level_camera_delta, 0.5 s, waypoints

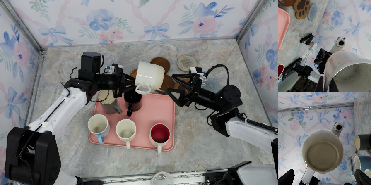R 116 581 332, -92 -9 38, -12 99 -4, 93. L -9 603 353, 95 28 13, 20 -88 44, 7. Camera 834, 0 89 46, 100 0 0

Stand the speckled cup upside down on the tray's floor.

R486498517500500500501 L500500500500500500493
